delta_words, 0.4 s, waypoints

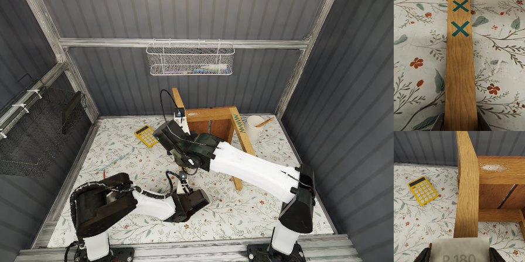R -50 502 444, -13 52 85, 99 0 15, 54. L -43 784 372, -3 64 77, 100 0 4, 28. Camera 805, 1 73 68, 100 -2 0

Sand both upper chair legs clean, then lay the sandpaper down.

R right 5 up 3 cw 1 close 4 L right 0 close 9
